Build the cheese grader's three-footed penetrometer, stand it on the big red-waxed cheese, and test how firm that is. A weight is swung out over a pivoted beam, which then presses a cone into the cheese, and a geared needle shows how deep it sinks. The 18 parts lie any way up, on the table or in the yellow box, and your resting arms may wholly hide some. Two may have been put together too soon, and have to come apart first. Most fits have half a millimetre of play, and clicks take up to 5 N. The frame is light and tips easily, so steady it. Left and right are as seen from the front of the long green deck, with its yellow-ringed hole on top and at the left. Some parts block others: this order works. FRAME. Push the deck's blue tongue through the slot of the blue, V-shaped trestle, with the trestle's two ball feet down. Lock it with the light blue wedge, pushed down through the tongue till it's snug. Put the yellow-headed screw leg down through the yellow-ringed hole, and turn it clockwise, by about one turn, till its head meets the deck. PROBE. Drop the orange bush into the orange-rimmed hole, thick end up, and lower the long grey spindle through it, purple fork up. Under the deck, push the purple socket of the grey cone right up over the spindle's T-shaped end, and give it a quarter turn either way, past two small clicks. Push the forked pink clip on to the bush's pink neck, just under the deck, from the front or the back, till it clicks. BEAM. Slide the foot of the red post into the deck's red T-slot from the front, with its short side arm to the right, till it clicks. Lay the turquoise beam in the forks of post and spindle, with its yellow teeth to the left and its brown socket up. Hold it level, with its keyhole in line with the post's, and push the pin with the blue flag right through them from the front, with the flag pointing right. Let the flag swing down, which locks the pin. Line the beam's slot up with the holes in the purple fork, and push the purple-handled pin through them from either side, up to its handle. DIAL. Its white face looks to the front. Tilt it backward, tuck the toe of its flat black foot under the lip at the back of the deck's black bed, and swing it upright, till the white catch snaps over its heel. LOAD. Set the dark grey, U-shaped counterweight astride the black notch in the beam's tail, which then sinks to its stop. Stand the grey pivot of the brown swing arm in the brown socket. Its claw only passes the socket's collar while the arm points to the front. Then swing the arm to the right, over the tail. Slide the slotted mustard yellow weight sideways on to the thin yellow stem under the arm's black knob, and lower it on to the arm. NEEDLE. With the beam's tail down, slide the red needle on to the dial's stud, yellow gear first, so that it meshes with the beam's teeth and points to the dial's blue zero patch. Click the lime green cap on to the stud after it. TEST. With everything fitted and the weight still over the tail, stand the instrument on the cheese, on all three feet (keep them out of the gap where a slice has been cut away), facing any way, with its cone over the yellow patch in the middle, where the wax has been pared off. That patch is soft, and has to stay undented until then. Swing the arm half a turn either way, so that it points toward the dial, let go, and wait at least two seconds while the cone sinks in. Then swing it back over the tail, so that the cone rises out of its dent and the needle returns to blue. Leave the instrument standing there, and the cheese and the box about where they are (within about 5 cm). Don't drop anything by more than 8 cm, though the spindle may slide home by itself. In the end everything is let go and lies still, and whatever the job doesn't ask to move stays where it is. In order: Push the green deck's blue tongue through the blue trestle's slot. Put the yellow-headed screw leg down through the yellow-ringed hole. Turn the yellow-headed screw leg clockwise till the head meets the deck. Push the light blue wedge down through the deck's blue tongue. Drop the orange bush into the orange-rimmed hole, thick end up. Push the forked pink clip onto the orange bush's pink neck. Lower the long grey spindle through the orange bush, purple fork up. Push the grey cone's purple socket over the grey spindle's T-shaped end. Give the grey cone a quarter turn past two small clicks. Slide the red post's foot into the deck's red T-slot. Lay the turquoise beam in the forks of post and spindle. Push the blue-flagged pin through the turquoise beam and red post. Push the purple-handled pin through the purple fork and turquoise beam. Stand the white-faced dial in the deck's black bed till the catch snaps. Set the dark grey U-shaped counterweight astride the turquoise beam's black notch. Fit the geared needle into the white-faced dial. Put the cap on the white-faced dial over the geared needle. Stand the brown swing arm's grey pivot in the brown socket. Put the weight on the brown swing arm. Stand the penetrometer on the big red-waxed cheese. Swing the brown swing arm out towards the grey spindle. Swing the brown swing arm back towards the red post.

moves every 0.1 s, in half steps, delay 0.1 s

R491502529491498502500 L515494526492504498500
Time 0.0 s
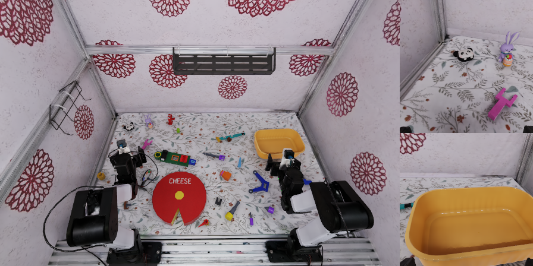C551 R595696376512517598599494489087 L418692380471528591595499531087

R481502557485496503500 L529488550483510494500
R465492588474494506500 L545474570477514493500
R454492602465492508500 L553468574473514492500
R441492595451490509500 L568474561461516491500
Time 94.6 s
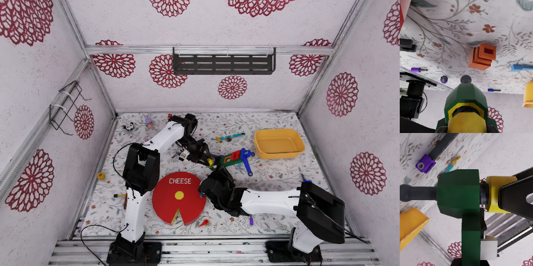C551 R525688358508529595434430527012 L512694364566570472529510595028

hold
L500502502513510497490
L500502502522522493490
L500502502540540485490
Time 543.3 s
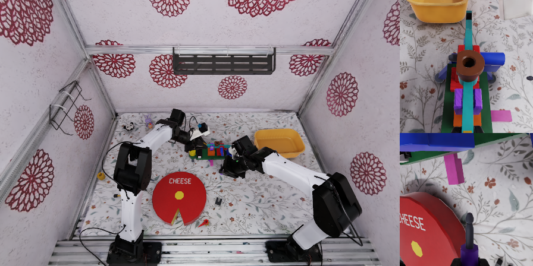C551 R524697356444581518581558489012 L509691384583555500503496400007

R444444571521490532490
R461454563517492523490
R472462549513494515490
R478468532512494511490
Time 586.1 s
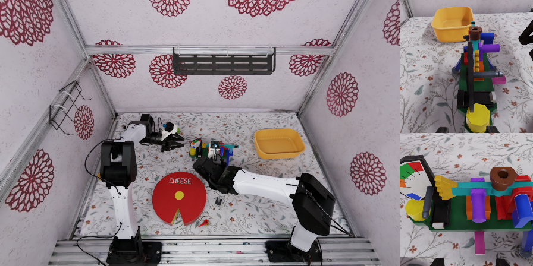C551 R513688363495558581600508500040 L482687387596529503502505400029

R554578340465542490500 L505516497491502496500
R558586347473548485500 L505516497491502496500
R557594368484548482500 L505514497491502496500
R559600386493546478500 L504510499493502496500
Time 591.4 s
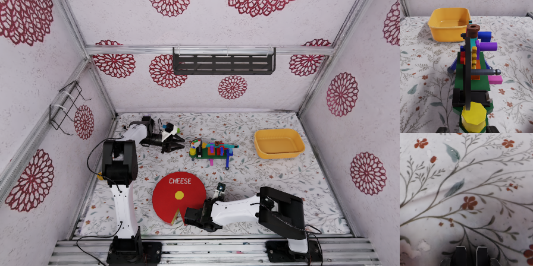C551 R522721331523571567594501467026 L483689386596526501501501400029

R502500500500502500489
R500500500500502500489
R500500498500500500489
R500488498
R500476498
R500464498
R498452500
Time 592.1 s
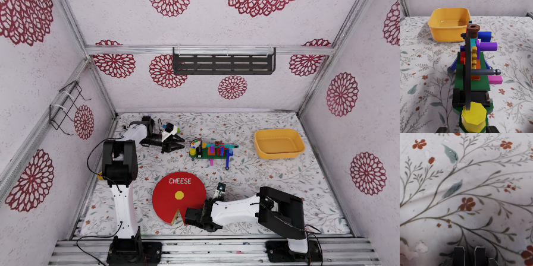C551 R523721331524570567594499467025 L483689386596526501501501400029

R499428512489510510490
R504408526480520516490
R518394547463538528490
R531394554447548535490
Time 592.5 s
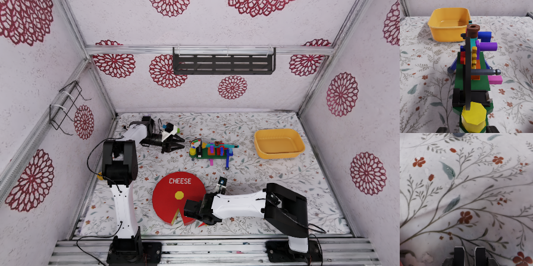C551 R524713335527574562592500460025 L483689386596526501501501400029

R541406555437552541490
R542416549429550547490
R538426540430548556490
R529432535430546562490
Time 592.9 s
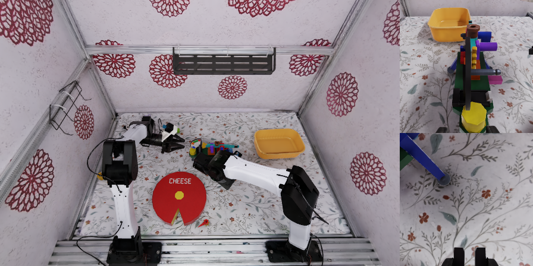C551 R531698351524591533572506431025 L483689386596526501501501400029

R521444534435544567490 L511466498499500506500
R513452534436542573490 L521434497495500511500
R508454537442542581490 L552402489489504530500
R500446545451542587490 L582380476481508547500
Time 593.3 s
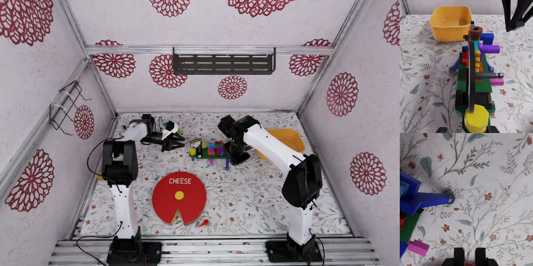C551 R540689364498600504546504411025 L484686388595530501501500400029

R495444550462542592490 L611392464477502562500
R489444555470540594490 L622424452471492573500
R483450554479536592490 L624478451467470579500
R481454557488534588490 L619510464474454578500
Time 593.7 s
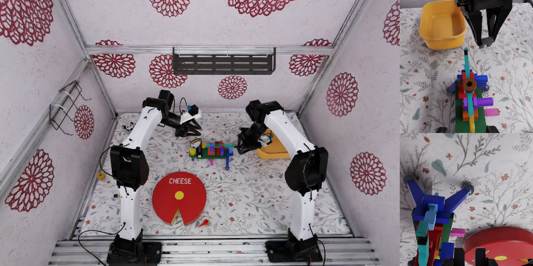C551 R547685376461592492519500402025 L504663384584554498496502400029

R475468554496528577490 L603566483480444567500
R472486549501524568490 L586598501489438557500
R467500535505514550490 L549616520495446540500
R465502525510506537490 L523598534505456524500
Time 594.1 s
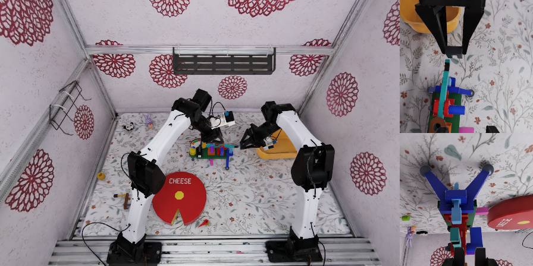C551 R550686383435576496502496400025 L525669375563578503511495401029

R467486519512500527490 L503544542512468509500
R470474514512498521490 L501496539516480500500
R473468510512496519490 L505468530518488494500
R474468506509496516490 L504470519513494495500
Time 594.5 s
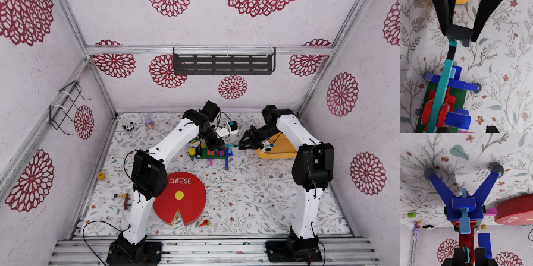C551 R549689385430572498499497400025 L526681377553584510525496403029

R474468504508496518490 L503474515512496494500
R474468504508496518490 L502480511509496496500
R478470505507498516490 L502482509507498496500
R481474502505498513490 L501490504
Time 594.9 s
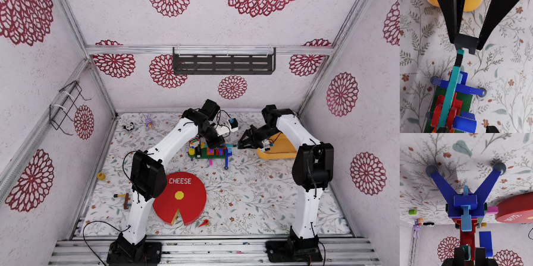C551 R548689385429570499499498400025 L527678379555582515527500404029

R485478501504498509490
R490482500504498507490 L500510498
R492484498 L499512498
R495488497 L499508498
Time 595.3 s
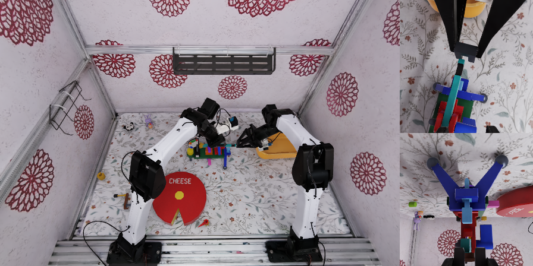C551 R546687386426567499500499400025 L527677380556581517527501404029

R497490497 L498506500
R499492498 L500504498
R499492498
R499496498
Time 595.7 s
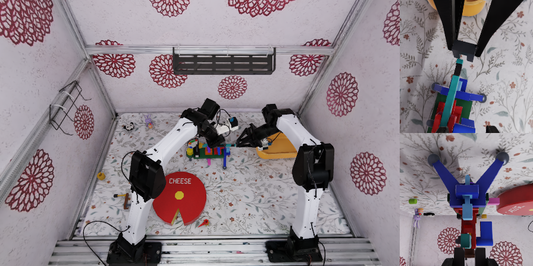C551 R546686386425566500500500400025 L527677380555582516527501404029

hold
R508508502
R508508502
R508508502
R508508502
R508508502
R506508501
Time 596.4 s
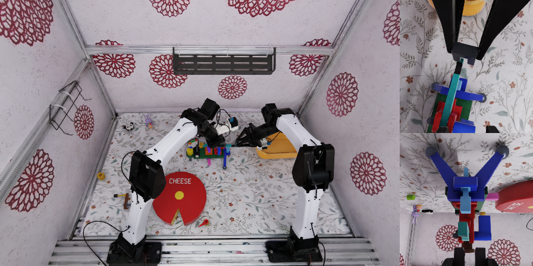C551 R545685385424565500501501400025 L527678379555582516527501404029

R504506499
R502506499
R502504499
hold
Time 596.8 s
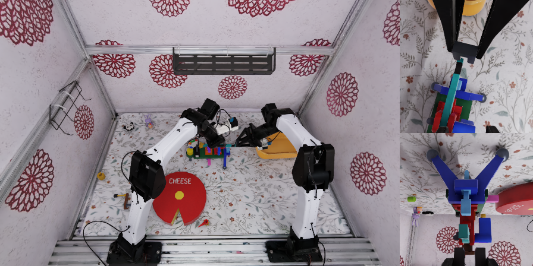C551 R545685385425566500501501400025 L527678379555582516527501404029

hold
R494504501
R489504504496498499490
R488504506
R486504509496496499490
R482512508494494499490
R480520506492494500490
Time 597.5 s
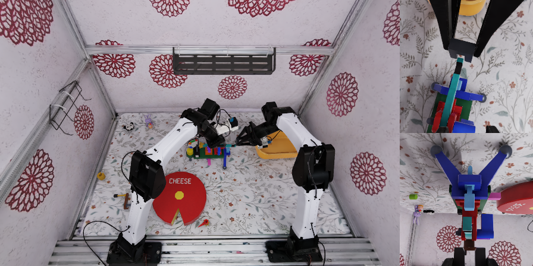C551 R545683386425566501501503400025 L527678379555582516527501404029

R485522501490496500490
R492518500492496498490
R494514501494498499490
R493512503
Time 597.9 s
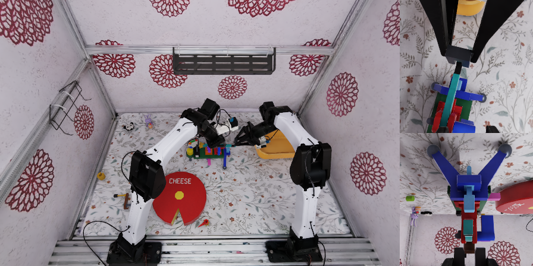C551 R544684387425567498502500400025 L527678379555582516527501404029

R493516503
R493514503
R496510501
hold
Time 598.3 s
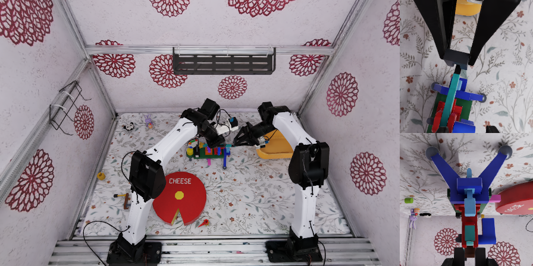C551 R543686387426567497503498400025 L527678379555582516527501404029

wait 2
R498500500
R498504500
R496506499
R494508501501498502490
R496510501
R498512501
